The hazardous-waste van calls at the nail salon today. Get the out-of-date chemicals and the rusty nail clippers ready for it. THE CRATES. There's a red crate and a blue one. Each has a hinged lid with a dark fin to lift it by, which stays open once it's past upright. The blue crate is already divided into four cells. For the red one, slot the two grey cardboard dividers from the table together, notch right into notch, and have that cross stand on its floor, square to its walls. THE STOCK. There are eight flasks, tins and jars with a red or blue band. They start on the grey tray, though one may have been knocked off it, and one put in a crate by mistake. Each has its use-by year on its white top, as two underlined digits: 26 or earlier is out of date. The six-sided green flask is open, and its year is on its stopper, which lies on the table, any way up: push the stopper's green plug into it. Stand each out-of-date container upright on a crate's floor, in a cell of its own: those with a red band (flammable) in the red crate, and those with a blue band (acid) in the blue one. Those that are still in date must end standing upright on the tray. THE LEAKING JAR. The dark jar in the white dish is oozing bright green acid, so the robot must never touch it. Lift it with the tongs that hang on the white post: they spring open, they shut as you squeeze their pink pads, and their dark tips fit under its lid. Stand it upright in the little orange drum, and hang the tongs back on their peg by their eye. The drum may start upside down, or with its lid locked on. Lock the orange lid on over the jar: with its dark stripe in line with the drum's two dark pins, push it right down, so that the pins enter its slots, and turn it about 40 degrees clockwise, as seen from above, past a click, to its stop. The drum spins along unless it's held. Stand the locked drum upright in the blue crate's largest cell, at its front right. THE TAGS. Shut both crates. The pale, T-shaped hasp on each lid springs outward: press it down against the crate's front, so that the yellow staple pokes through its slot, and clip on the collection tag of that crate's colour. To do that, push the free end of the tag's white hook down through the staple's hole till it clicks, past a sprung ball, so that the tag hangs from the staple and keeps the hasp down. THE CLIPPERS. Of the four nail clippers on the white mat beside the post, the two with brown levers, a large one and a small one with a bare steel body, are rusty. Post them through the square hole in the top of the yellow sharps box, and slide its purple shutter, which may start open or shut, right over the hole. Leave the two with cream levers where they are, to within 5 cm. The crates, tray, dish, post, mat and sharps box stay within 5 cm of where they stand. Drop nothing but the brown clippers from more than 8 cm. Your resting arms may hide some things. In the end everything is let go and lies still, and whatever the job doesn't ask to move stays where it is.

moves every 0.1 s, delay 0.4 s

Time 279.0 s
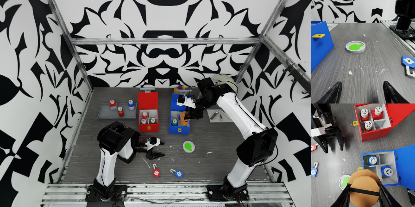C551 R538667369449586507515502599041 L512712337598520502502500400063

R498490510507492509490
R498491510506494508490
R498492510506496508490
R497491510505497507490
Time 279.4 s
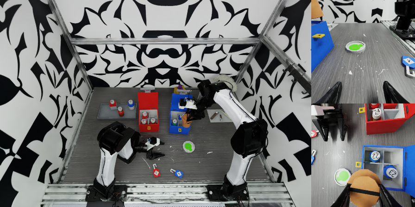C551 R542676371449586495501506600041 L512712337598520502502500400063

R497491510505497508490
R497492511505497507490
R498493511505497507490
R498493510505498506490
